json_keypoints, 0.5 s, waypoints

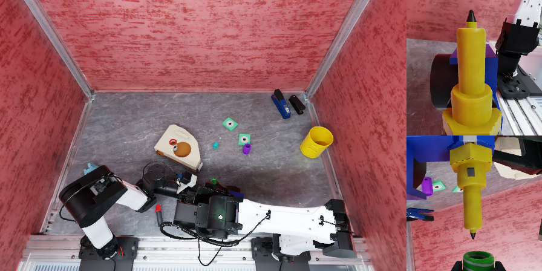R 159 -63 236, 76 0 -64, 20 95 24, 21. L 157 -36 124, -19 -98 -10, -97 17 16, 36. Camera -83 -38 924, 52 1 -85, 1 -100 -1
{"right": {"points": [67.0, -62.3, 313.3, 154.5, -82.0, 231.1, 162.9, -43.1, 240.9]}, "left": {"points": [179.5, 81.4, 136.2, 130.0, -31.2, 128.5, 184.4, -40.6, 119.5]}}

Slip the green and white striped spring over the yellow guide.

{"right": {"points": [67.8, -60.7, 304.9, 158.5, -74.2, 226.9, 162.7, -55.1, 231.0]}, "left": {"points": [179.4, 81.5, 136.0, 147.3, -34.0, 125.6, 166.7, -37.5, 122.5]}}
